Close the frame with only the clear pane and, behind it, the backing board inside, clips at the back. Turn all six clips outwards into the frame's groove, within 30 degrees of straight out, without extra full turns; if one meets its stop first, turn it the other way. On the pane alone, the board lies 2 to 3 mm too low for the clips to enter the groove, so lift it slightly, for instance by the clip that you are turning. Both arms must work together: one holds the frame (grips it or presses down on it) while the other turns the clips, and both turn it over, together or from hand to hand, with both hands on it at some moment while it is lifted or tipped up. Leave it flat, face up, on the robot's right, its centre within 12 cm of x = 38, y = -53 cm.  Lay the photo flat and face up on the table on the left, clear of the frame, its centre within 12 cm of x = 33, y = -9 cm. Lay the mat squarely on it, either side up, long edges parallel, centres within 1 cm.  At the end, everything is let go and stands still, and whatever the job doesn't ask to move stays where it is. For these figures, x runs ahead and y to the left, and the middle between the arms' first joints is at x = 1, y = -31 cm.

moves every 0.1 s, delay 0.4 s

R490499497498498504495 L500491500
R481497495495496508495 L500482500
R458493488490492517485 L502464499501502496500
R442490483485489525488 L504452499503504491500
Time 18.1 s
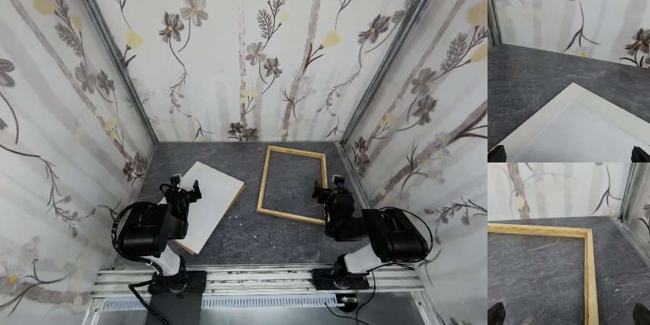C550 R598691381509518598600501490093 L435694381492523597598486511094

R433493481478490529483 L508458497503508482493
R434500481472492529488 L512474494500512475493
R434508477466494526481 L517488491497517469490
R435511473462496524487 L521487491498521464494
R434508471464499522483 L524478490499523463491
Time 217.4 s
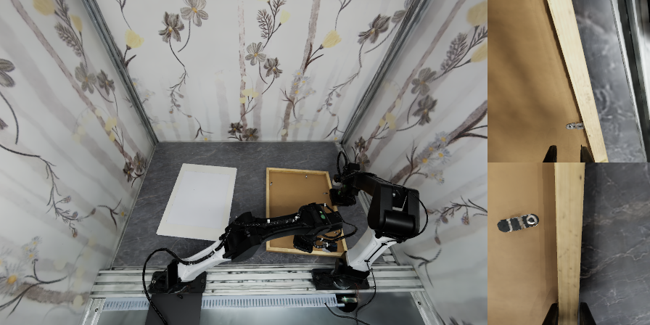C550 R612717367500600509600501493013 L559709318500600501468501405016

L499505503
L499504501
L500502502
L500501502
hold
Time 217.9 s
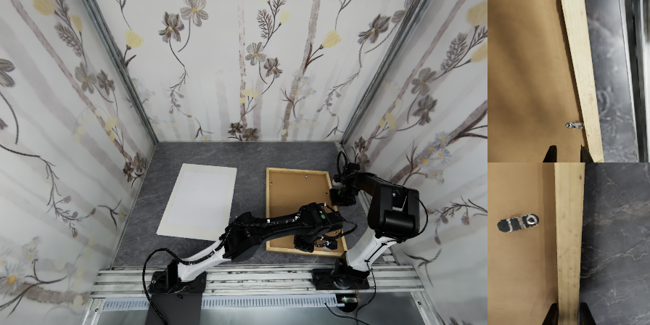C550 R612717367500600509600501493013 L559709318500600501474501403016

hold
hold
hold
hold
L492495503502488500500
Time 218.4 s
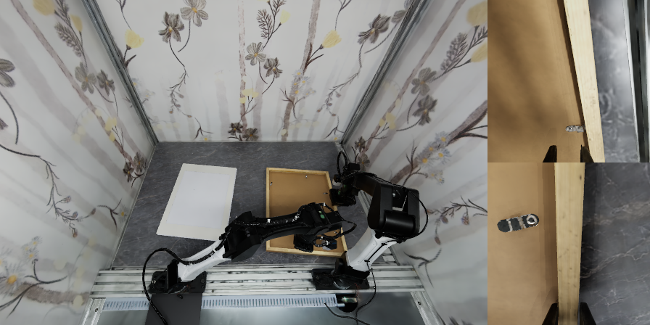C550 R612717367500600509600501493013 L559710319500600500475500403016

L485492507503475499500
L474484513506457497509
L473472520510444492509
L472466526513433488510
L472467528514426486506
L471476528514423485500
L470484528513422485500
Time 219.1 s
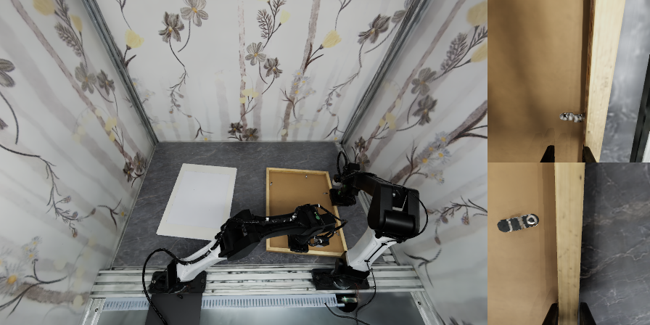C550 R612717367500600509600501493013 L551713319495600500499500400022

L470489528513424484500
L472490528513426483500
L482496523512444486500
L492502518510461488500
L500507513508478492500
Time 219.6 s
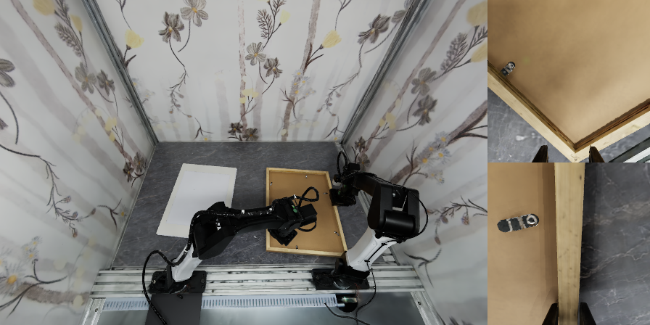C550 R612717367500600509600501493013 L535705326500599512576508436030

L502509509506487495500
L504502509506493496500
L503498509505496498500
L501497508504497499500
L500497507504498500500
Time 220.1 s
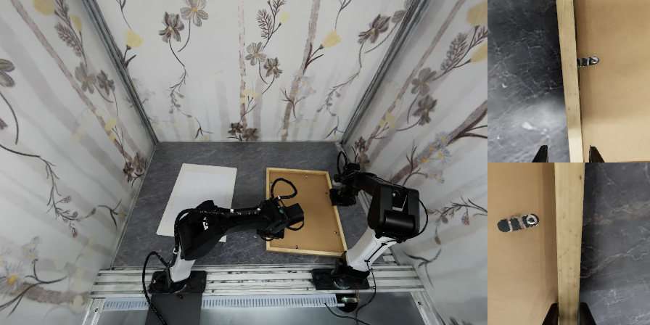C550 R612717367500600509600501493013 L528708330501598521599502487030

L499497506504498500500
L499497506504498501500
L499497505503499501500
L500497503
L500498502
